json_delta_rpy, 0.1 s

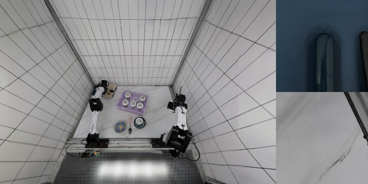R 286 -436 160, 43 -21 -88, -43 -90 0, 86. L 614 413 21, 36 46 -81, 93 -25 27, 27. Camera -127 -78 901, 64 0 -77, 0 -100 0

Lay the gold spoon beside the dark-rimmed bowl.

{"left": {"position": {"x": -0.4, "y": 0.2, "z": -1.2}, "rotation": {"roll": 0.0, "pitch": 0.3, "yaw": -0.1}, "grip": 0.23}}
